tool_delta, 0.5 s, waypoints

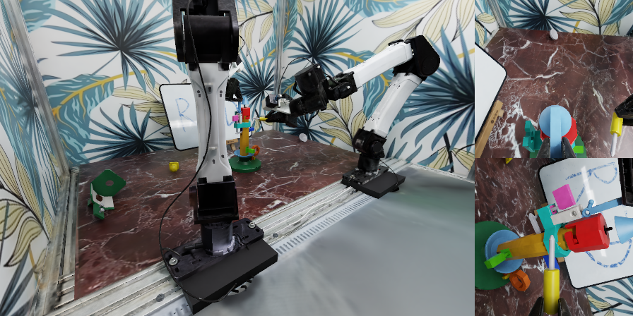R 111 143 747, -75 41 52, -5 -82 58, 11. L 5 76 778, 62 47 63, 70 2 -71, 8. Camera 349, 0 36 93, 100 0 0

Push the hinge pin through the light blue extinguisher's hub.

R500500500500500500489 L496504498499497497492
